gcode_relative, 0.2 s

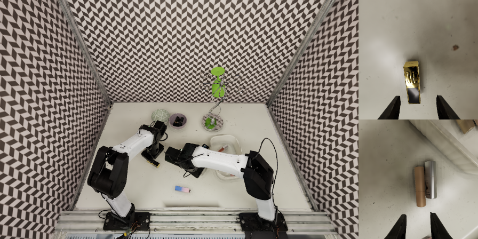R 222 -8 79, 29 -25 -92, -63 -78 1, 34. L 287 211 60, 6 10 -99, 82 -58 -1, 45. Camera -115 70 877, 63 0 -78, 0 -100 0

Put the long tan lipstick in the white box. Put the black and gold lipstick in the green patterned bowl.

T1 G91 G1 X-1.4 Y2.0 Z-4.9 A0.0 B-0.1 C0.1 S33.7
T2 G91 G1 X-1.6 Y1.7 Z-4.3 A-0.2 B0.3 C1.4 S45.9
